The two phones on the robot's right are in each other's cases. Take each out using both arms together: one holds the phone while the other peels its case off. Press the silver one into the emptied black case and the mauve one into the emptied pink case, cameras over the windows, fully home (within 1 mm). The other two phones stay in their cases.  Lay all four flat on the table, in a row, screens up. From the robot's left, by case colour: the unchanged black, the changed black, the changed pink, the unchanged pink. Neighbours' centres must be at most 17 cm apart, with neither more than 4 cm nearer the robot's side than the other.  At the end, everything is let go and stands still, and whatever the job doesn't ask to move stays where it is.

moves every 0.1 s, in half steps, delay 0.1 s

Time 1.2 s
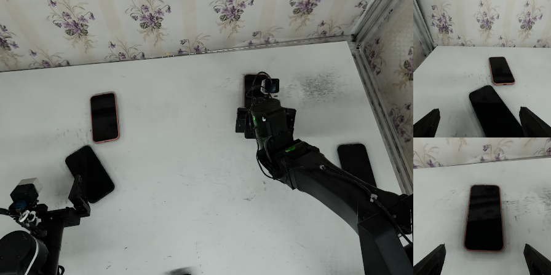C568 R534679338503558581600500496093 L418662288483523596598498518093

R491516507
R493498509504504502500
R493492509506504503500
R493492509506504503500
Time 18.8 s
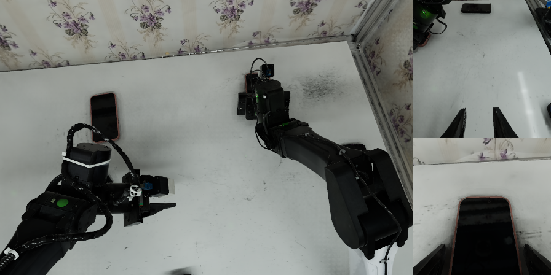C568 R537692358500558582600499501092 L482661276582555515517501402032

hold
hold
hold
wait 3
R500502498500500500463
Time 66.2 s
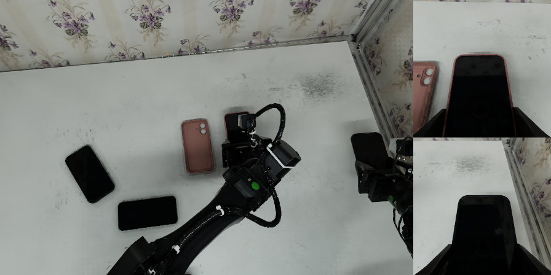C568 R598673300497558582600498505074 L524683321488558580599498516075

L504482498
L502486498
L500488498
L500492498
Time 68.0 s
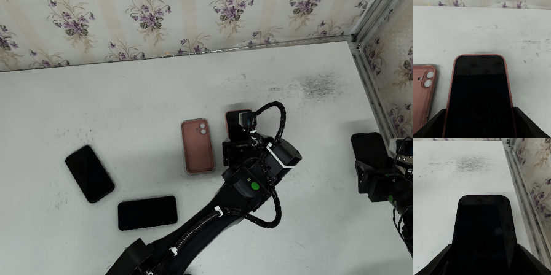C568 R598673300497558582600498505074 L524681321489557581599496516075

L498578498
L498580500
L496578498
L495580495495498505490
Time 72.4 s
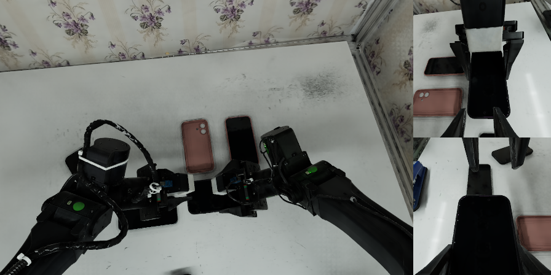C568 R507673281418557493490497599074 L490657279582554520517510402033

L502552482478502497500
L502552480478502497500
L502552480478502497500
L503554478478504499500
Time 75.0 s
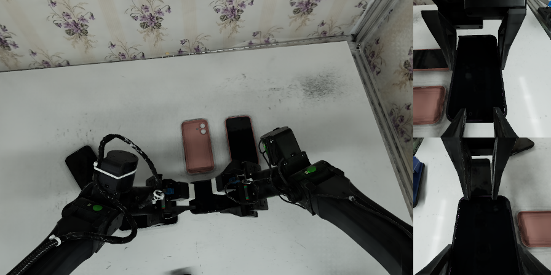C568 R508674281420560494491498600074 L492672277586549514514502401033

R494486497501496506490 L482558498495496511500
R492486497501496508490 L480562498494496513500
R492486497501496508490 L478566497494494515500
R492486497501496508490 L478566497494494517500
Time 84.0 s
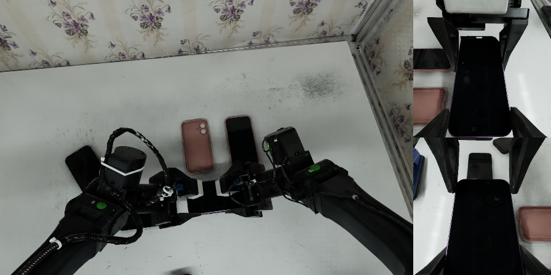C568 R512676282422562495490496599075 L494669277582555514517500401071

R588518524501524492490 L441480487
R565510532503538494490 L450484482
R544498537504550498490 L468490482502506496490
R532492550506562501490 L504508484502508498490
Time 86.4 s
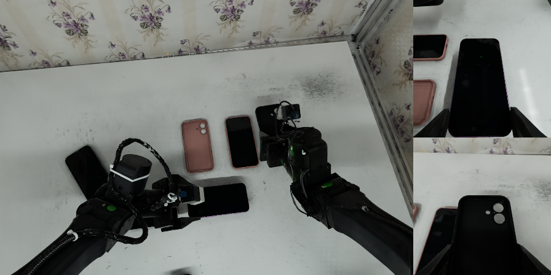C568 R542675321486557581599501516075 L493680276580558514516501401071

R514492518504510496490
R514494516504510496490
R514494516504510496490
R515494514504508496490
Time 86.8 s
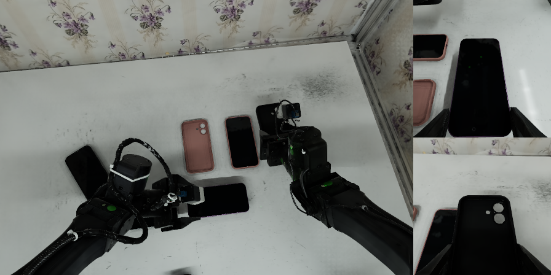C568 R543675322488556582599501514075 L493680276580558514516501401071

R511494511504506496490
R507494507
R502496504
R500496502
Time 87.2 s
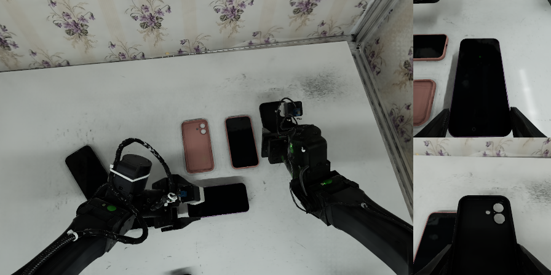C568 R544675323491556583599499511075 L493680276580558514516501401071

R498496502
hold
hold
hold
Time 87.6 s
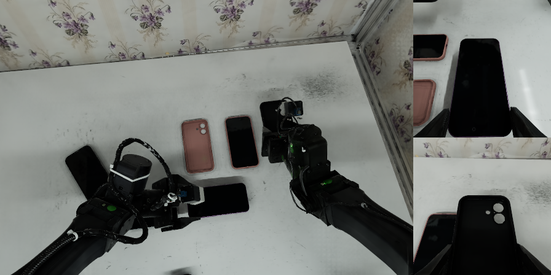C568 R544674323492555583599499511075 L493680276580558514516501401071

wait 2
L498506498
L500510500
L500526500
L500536500500498498490
L500542500
L502540502
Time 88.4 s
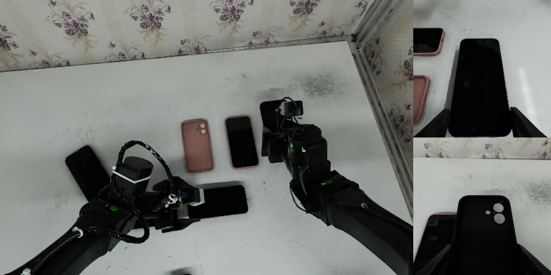C568 R544674323492555583599499511075 L493685275580559513516499401071

L503526508
L505516511506500497490
L501510506
L500510502
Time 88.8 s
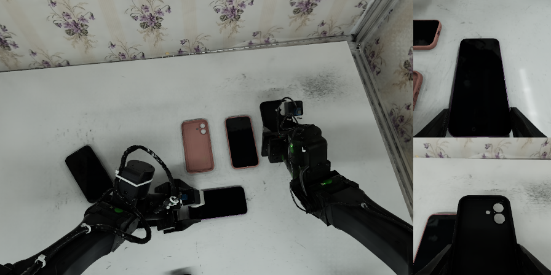C568 R544674323492555583599499511075 L494689276581557514517500401071

L498506498500500502523
L496504498498500502523
L496500496498500502517
L496494496
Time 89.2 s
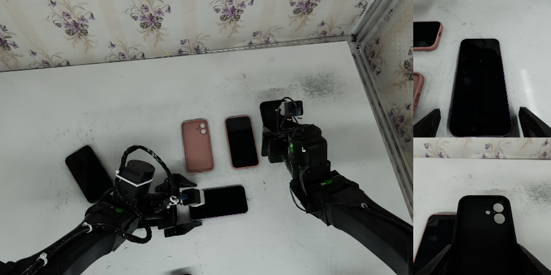C568 R544674323492555583599499511075 L494689276581557514516501401092

L496486496
L496478496
L498454498
L498428500
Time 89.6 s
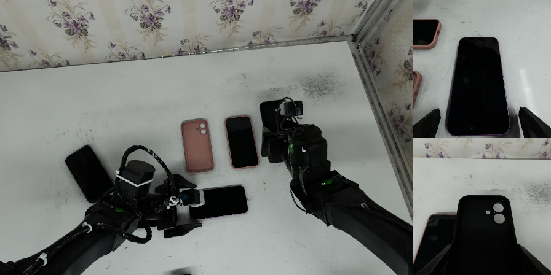C568 R544674323491555583599499511075 L494689276581558513516499401092

R486502498 L500404504
R472500497 L500396502
R434500492498502502490 L496416498
R399502486 L493436491
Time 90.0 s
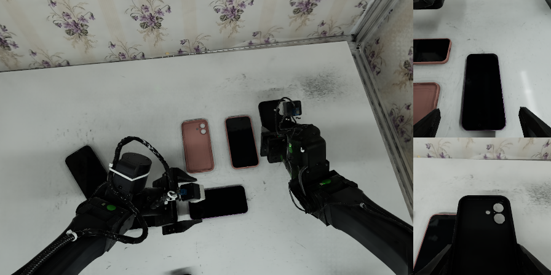C568 R542674323491554583599499512075 L494677277581556515516502401092

R370508479496504502490 L468462494491488505500
R366514474494508501490 L446474500491480505500
R372516473494514501490 L404482515493460509500
R376516476494516499490 L371496521491446511500
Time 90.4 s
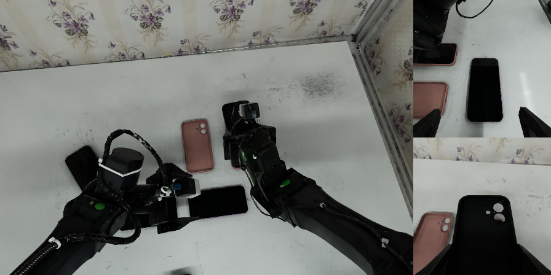C568 R517672321485554583598500518075 L490670278580556518522501402092

R378514476494518499490 L348508525488436515500
R378516476494518497490 L340510530488432517500
R380518472495518495490 L337510531488430517500
R383522470495516493490 L338510529488428517500
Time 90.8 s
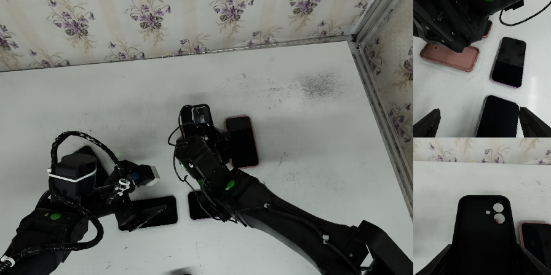C568 R491672318484553583598503518075 L468670284569561540551498414092

R397530472493516491490 L340512526486428516500
R408536475493516491490 L340512526486428516500
R438550479493514489490 L357512520484428514500
R460562481495514489490 L371510515484426512500
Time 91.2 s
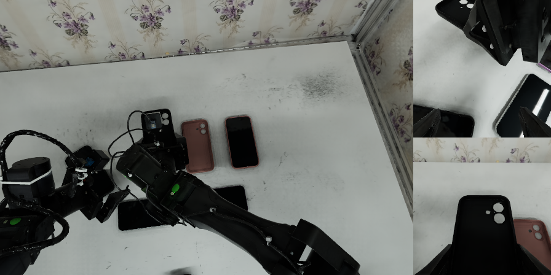C568 R467672315484553583599505517075 L444672290547567558579498438092

R490574485495514487490 L402504511483426508500
R503578490497512490490 L418500509483424504500
R513576493499510492490 L428494510486422502500
R512572497501510494490 L430490510486420502500
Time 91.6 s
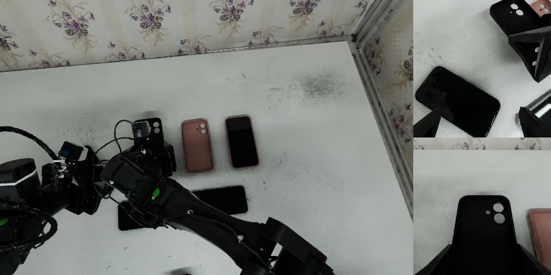C568 R462682313487556582599502514075 L431675292524574563595495469092

R512566497500508496490 L432486512485418504500
R513568493501508494490 L434484512485418504500
R515560492501508494490 L435490509485416504500
R515550494500506496490 L431502502482416502500
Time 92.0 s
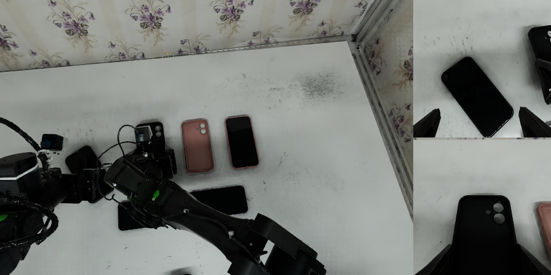C568 R462689314488556582599502514075 L423673296502578563600493505092

R515538492500506496490 L432508496478416501500
R515532492500506496490 L432506494478418501500
R513524493501506494519 L441502491481428504500
R515524492501506494519 L449502486483438506500
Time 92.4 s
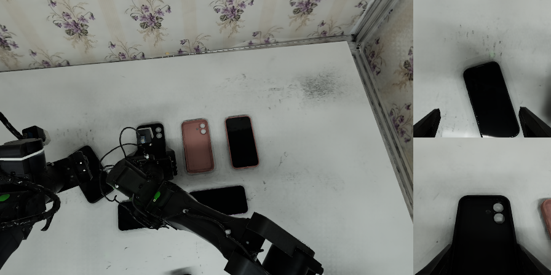C568 R462691314487556582599503513076 L416673299483583553591492541092

R517520492499506492515 L462502481485456506500
R517516492499506492500 L470502480489470509500
R517508492499506492500 L478500481491482509500
R517498492499506492500 L482498486493488509500
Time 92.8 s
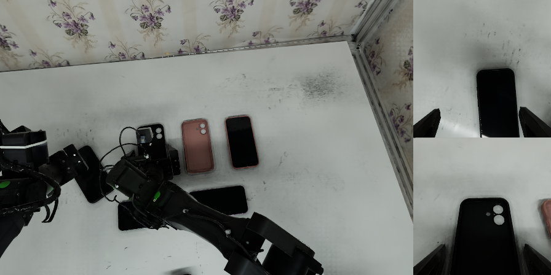C568 R461691314487555582599503513092 L412674299474585545581494558092

R517474492499506492500 L483498488493492509500
R515446492501506494500 L485496492495494509500
R513418493502506496500 L493498495495496507500
R511394495502506498500 L502502496497498506500
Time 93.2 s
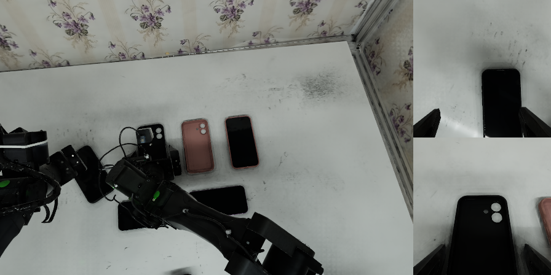C568 R462690314489557581599500513092 L411674298471586543579497561092

R509404495504506500500 L504502498
R511430495504506500500
R517466492502506496500 L498502498
R517486492501506494500 L498502498
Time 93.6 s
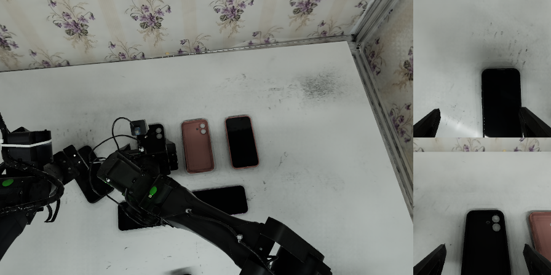C568 R461679314488556582599502513092 L412674298469585542579498561092

R517488492501506494500 L498504498
R515486494500506496500
R511484493502506498500
R507482495
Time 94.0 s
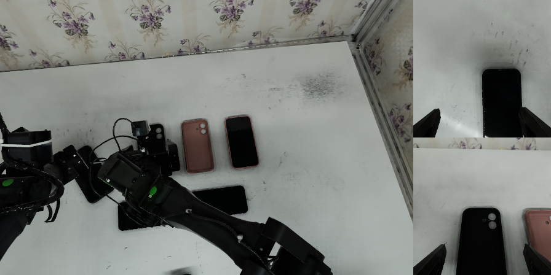C568 R463680314490557582599499512092 L411674298469585542579498561092

R502482496
R500488498
hold
R502506500
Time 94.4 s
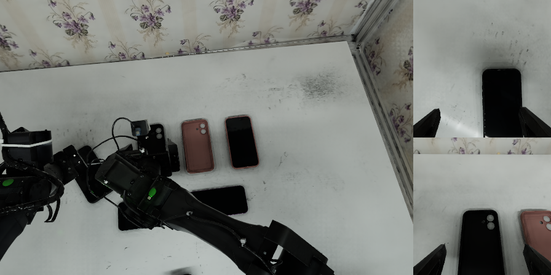C568 R463677313491555583599500510092 L411674298469585542579498561092

R502508500
R502508500
R500508500
R500508500
R502508500
R502508500
R500508500
R500506500
R500504500
R500504500
R500504500
R500504500
R500504500
R500490500 L520506502
R500478500 L540512507
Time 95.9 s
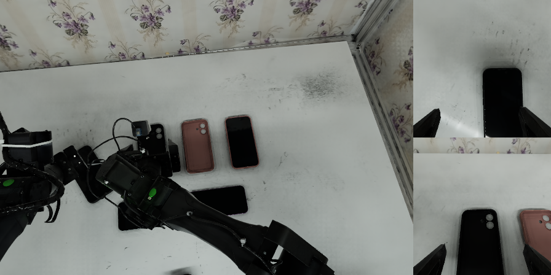C568 R464677313492556583599500510092 L411675298469585542579499561092

R513472491 L555522508
R524464483 L559528509
R540462470500490500500 L541532507502494498500
R547458463502480502500 L523530507502492498500
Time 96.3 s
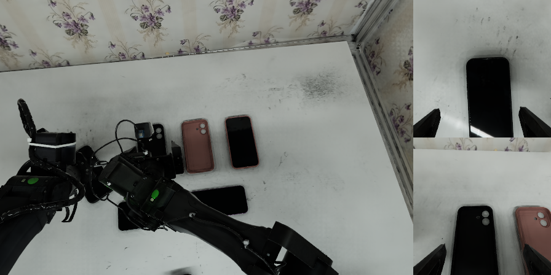C568 R467677311493557582599497510092 L421679298470586541581500559092

R542462465504460504500 L507522507504494498500
R530466469503446506500 L499512506504494498500
R519468476505432507500 L499502506504496500500
R512468483505426509500 L499496508
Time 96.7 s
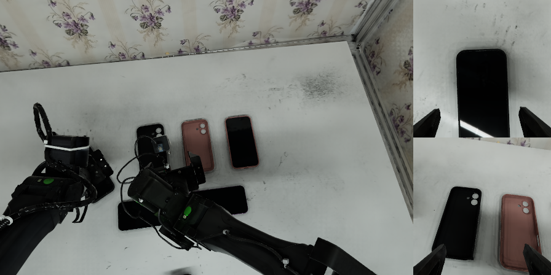C568 R478676302481560578596495527092 L423683298470587540580500560092

R508468479507420509500 L499496506
R503468474507416507500 L497496506
R504468466507414507500 L497496506
R504470462507412507500 L500496504
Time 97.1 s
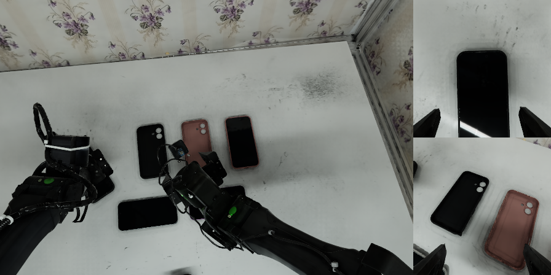C568 R486677299457562565582496557092 L423683299470586541579499561092

R509474459507412505500 L500496504
R511478455507410505500 L500496504
R514480449507408505500 L500496504
R521486442504408502500 L502496504
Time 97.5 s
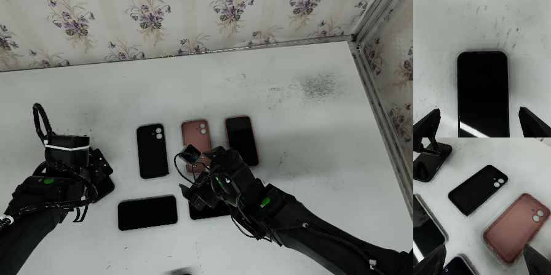C568 R492675296436562546556496583092 L423683299469586541579499561092

R526490435502408500500 L502496504
R530492431500408500500 L500496504
R532492431500414502500 L500496504
R534492435500422504500 L500496502
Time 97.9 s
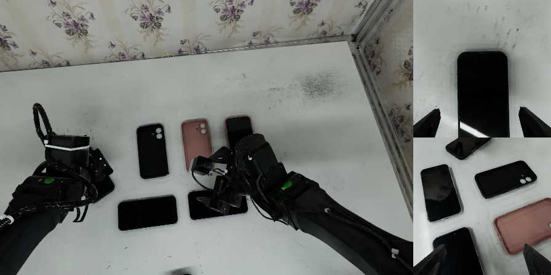C568 R499676290426564519521496598092 L423683299469586541579499561092

R538512434498440504500
R540528432494456503500
R531538443493470505500
R524544452491480505500
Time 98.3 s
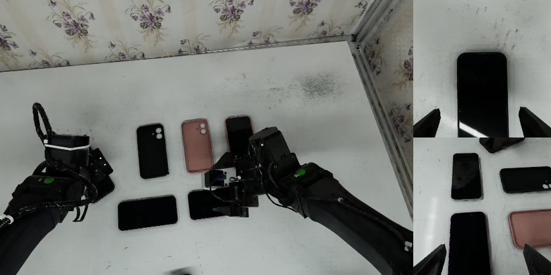C568 R505678284424565501496494600092 L423683299469586541579499561092

R511528471493486507500
R502516484495490507500
R497508492495492509500
R495506489493494507500
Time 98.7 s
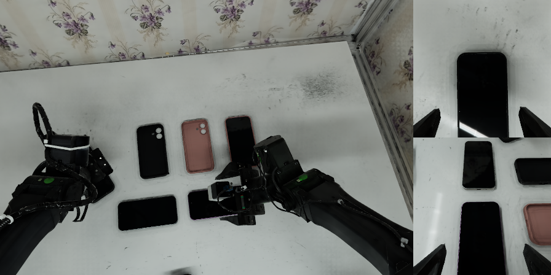C568 R508682281424565498492494599092 L423683299469586541579499561092

R497506490493494507500
R497506488491494507500
R497506488491494507500
R497506488491494507500
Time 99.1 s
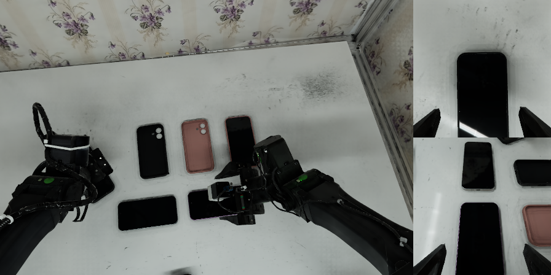C568 R508682281424564497491493599092 L423683299469586541579499561092

R499504490493496505500
R499502492496498504500
R498500496
hold
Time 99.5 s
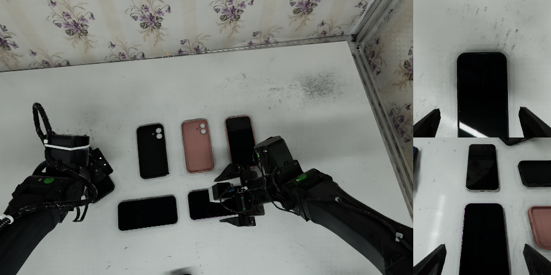C568 R507683280422562494489496599092 L423683299469586541579499561092

hold
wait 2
R500504502 L502502500
R500508500 L502506502
R498518500500500496500 L504516502502500500500
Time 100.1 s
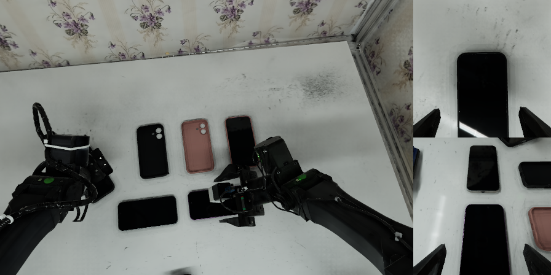C568 R507683279422562494489496599092 L423683299469586541579499561092

R496528500 L504526502
R494538501501502494500 L504542500
R496544502 L505558493498498500500
R498540504504502496500 L503564488
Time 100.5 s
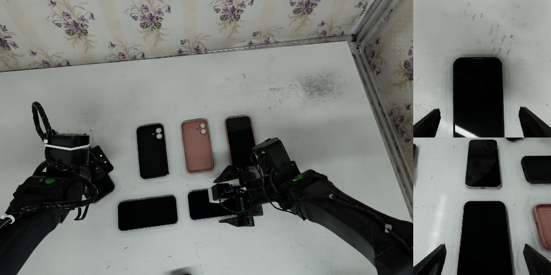C568 R507687280422562493489497599092 L423683301469584544579497561092

R498532504 L501558488
R495518505 L499540492
R495508505 L499528492
R498504504 L499524490
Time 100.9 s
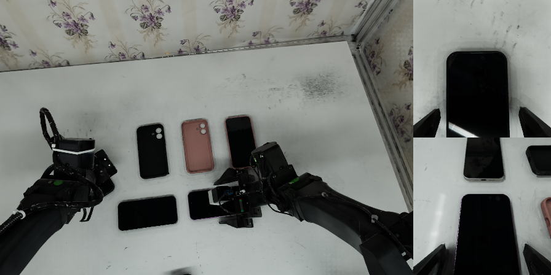C568 R507692280422562494489497599092 L423689301470585544579497561092

R498504502 L500526486
R498506500 L500526484494498501500
R500506500 L498526484494498501500
R500506498 L500524486494498501500
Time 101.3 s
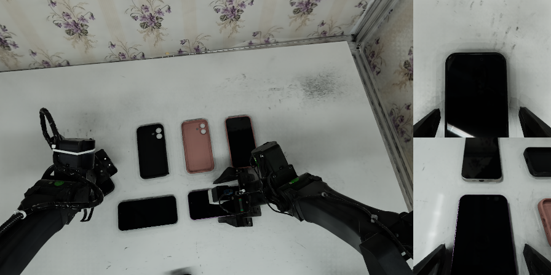C568 R507691280422562495489495599092 L423689301469584544579496562092

R498504498 L499514492
L500504496
L500502498
hold
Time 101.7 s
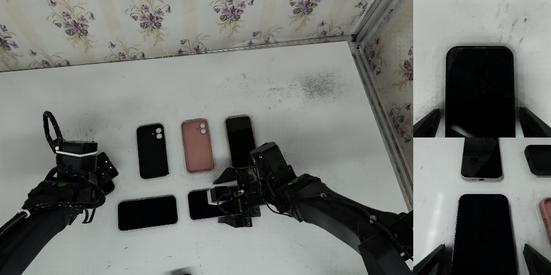C568 R507692280423563495490495599092 L423691300468585542578498562092

hold
hold
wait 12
R502500500500500498463 L500502498498500500463
R502500500500500498463 L500502498498500500463
